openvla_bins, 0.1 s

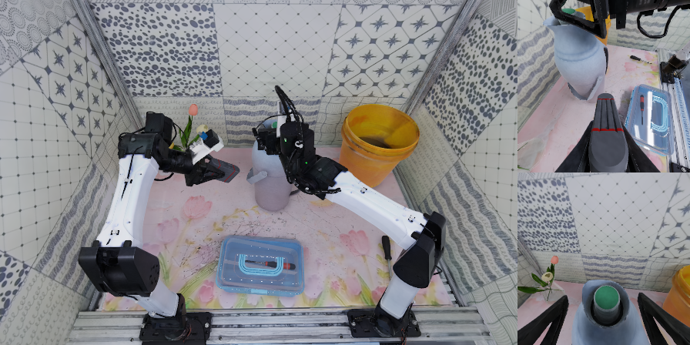R 56 -134 740, -17 -66 74, 99 -12 11, 86. L -113 -6 720, 77 17 61, 30 75 -59, 26. Camera 885, 0 -63 -77

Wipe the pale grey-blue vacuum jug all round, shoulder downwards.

127 127 132 127 128 128 255 128 128 128 128 128 128 36
